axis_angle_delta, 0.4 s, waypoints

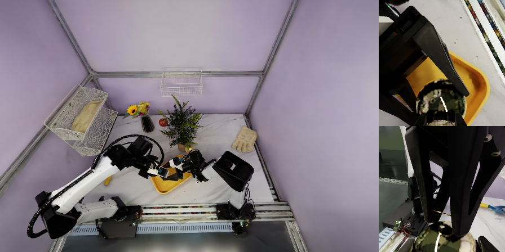R 153 71 178, -31 95 1, 95 30 5, 55. L 149 86 211, 0 -53 -85, -88 40 -25, 23. Camera -130 -55 899, 64 -1 -77, -2 -100 0

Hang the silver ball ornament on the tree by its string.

right rotation: 0.24 -0.53 -0.82 0.3; gripper: 6.7
left position: 0.1 -0.1 0.0; rotation: -0.14 0.93 -0.35 0.1; gripper: 1.9
